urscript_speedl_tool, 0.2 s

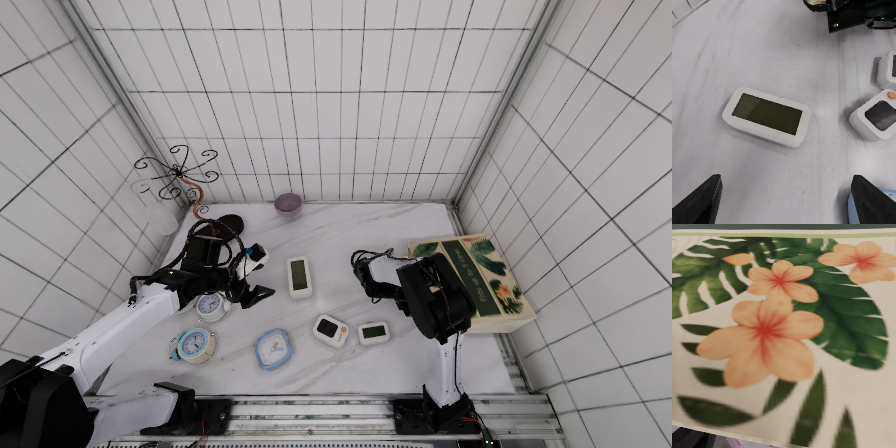R 262 751 365, 86 48 17, 23 -8 -97, 92. L -199 648 352, 66 66 36, 49 -3 -87, 89. Camera 800, 0 76 65, 100 0 0

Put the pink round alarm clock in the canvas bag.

speedl(in_tool([-0.033, -0.002, -0.061, 0.10, 0.00, -0.05]), a=5) # right
rq_move(15) # right
speedl(in_tool([0.000, 0.000, 0.000, 0.00, 0.00, 0.00]), a=5) # left
rq_move(7) # left
